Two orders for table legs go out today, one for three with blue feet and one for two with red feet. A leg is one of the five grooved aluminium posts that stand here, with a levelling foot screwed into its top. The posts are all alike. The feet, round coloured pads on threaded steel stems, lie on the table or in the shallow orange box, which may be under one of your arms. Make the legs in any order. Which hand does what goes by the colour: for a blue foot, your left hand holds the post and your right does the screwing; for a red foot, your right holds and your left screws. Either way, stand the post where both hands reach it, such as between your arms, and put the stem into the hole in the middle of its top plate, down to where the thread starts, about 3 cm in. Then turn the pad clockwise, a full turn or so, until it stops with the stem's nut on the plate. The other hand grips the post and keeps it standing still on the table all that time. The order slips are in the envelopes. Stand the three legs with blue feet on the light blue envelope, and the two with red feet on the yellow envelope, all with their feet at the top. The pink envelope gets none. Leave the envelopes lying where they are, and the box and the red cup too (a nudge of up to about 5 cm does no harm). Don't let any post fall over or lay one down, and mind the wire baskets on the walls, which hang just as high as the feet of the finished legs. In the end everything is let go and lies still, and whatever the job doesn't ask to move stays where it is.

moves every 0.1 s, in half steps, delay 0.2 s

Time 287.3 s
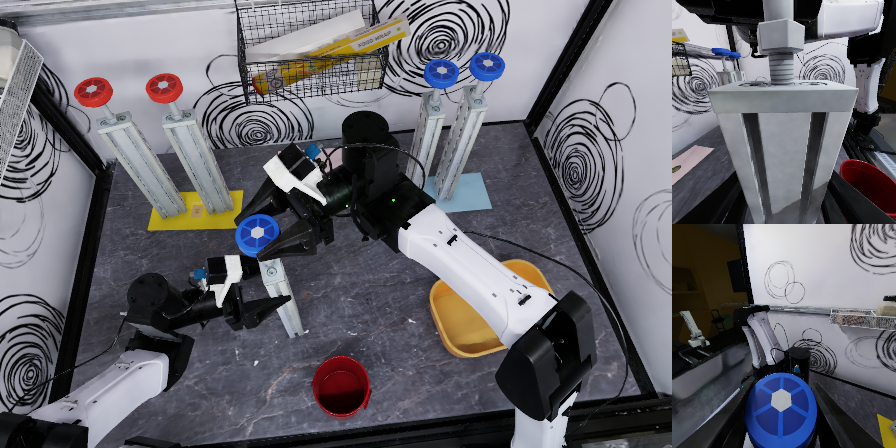C560 R473619311417500444444503583058 L480658314595498531531499405061

R519434479509498508490 L503510497
R518436477511496509490 L503512497
R519440476512496511490 L502514499504500505490
R518444477512496511490 L502518499504500505490
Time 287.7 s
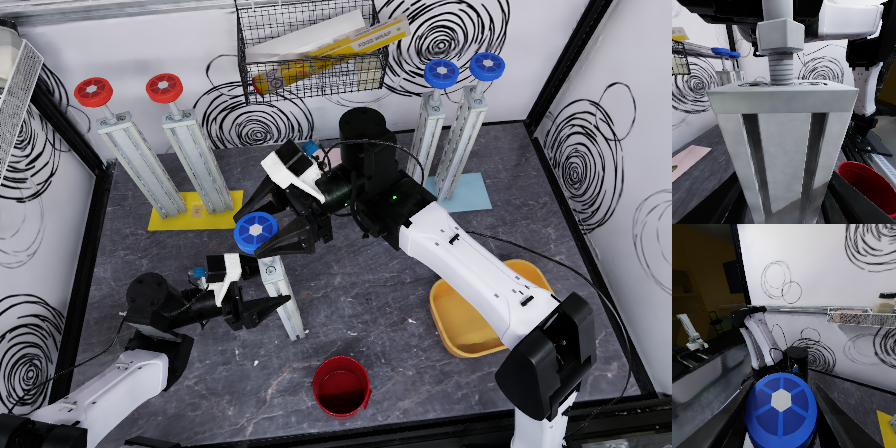C560 R472618312416500446446506584058 L480658314595497530530497405061

R518450477511496509490 L502524499502500506490
R519454479511496509490 L502526499504500507490
R517458480511496509490 L502528499504500507490
R514462483509498508490 L500532497502500509490
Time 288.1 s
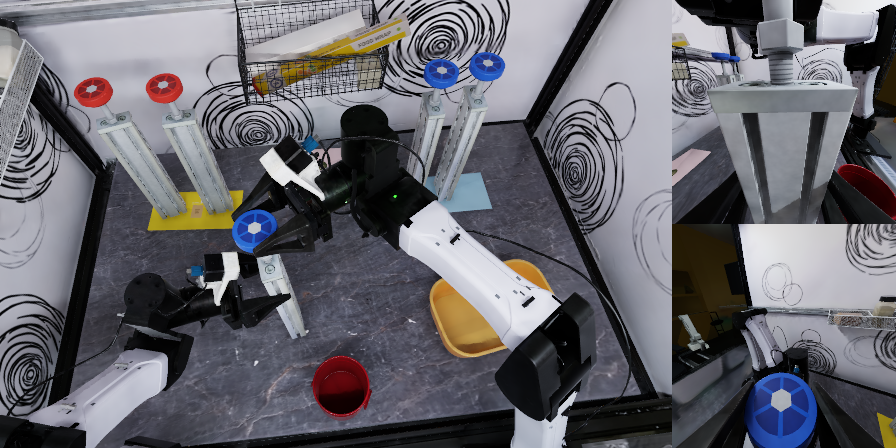C560 R472616311416500445445505584058 L480655314595496529529498404061

R512466487508500506490 L500534497501500507490
R509472489507502505490 L499538498498500507490
R510476494507504505490 L498542501496498508490
R509480498504504505490 L498546501495498509490
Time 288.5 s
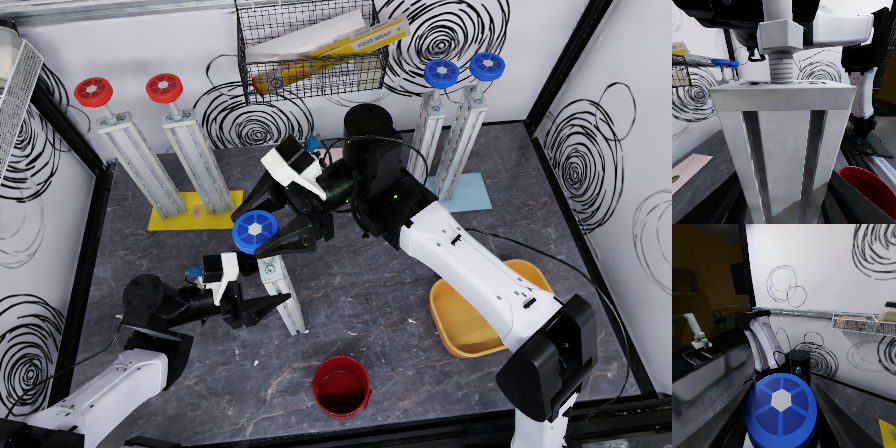C560 R473614310418499443443503582058 L481653313596494529529501404061

R509482498504504505490 L497548503493498511490
R507482499504504505490 L498550501492498509490
R506486500503506503490 L498554501492498509490
R505490503503506503490 L497558503491498511490
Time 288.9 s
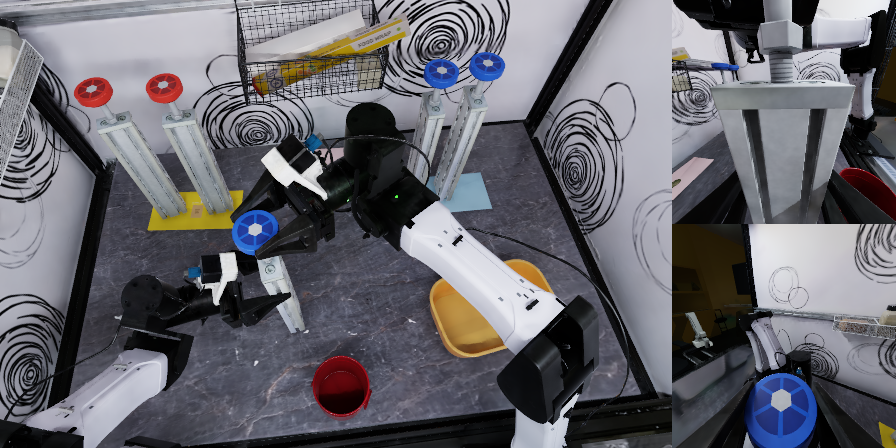C560 R474613309418499442442502582058 L481652313596493528529503404061

R504492505501508502490 L497558503491498511490
R502492506501508502490 L497558503491498511490
R502492506501508502490 L497558503489498509490
R502504506501508502490 L497558503489498509490
R501514507501508502490 L496556501491498511490
R499526508501508502490 L496554501491498511490
R499536508501508502490 L496556501491498511490
R498544510501508502490 L495560504488498510490
R496548511500508500490 L495558504488498510490
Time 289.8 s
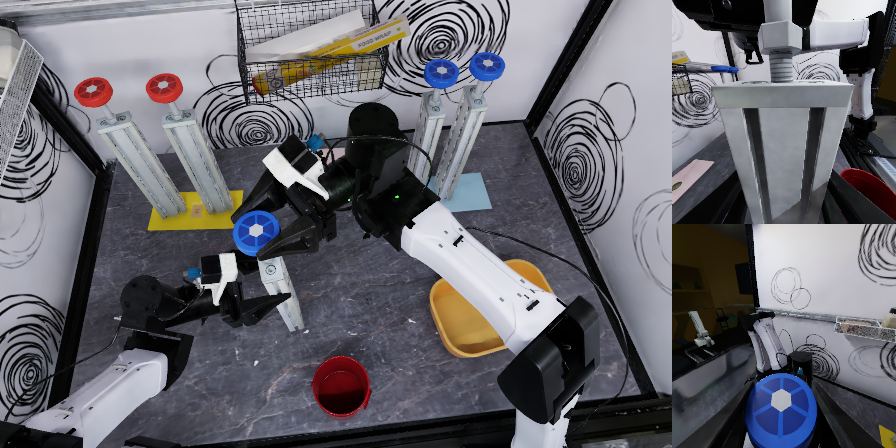C560 R474612308419499441441500581058 L481652313596493528528504404061

R493552514500508500490 L494556505486496509490
R492548515499508498490 L495552507486496509490
R492552515497508500490 L494550508486496509490
R490556516499508498490 L494548508488496507490
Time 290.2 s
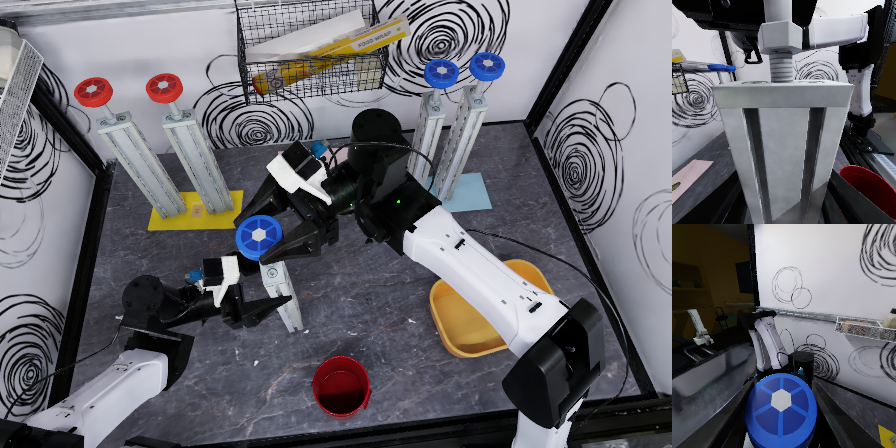C560 R475613308419499441441499581058 L481653312596494527527505404061

R490560516497508500490 L494548508487496506490
R485572520496508498490 L493536511487494503490
R459626548487506490490 L495508509498494501490
R427686587472510479490 L496508508
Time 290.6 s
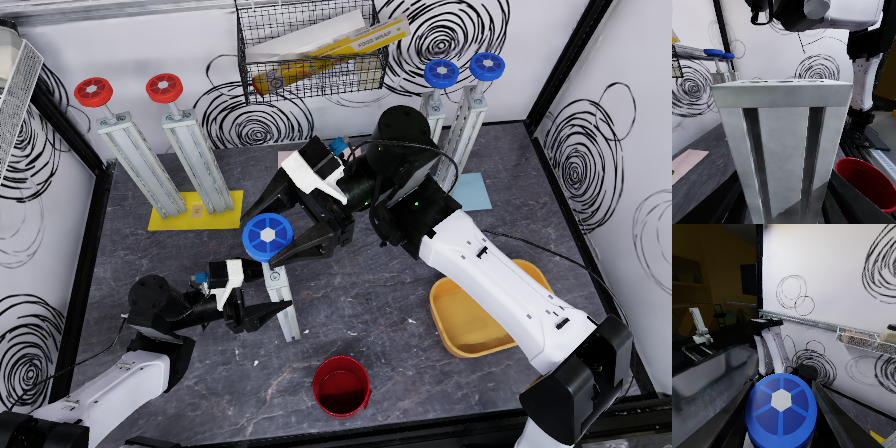C560 R481601301419498441441488580058 L481658312596497527527500404061

R411714606463512471490 L498508507
R411714609460512471490 L498508507
R411712609461512472490 L500508506
R411710606464512473490 L498508504
